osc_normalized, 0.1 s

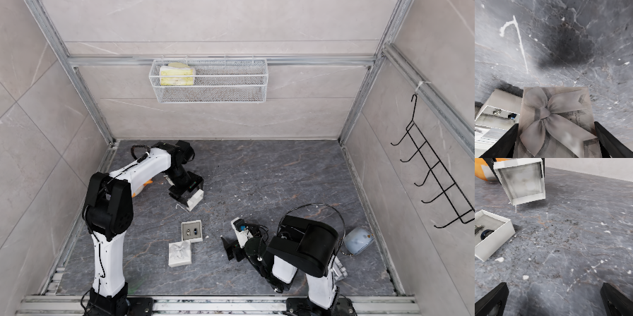R 241 -44 36, 76 54 -37, 58 -82 0, 94. L 359 112 84, -12 -29 -95, 79 -61 8, 73. Camera -129 -57 880, 65 0 -76, 0 -100 0

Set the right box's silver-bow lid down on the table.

[0.000, 0.000, 0.000, 0.000, 0.000, 0.000, -1.00, 0.009, 0.028, -0.001, 0.063, -0.080, -0.038, -0.49]
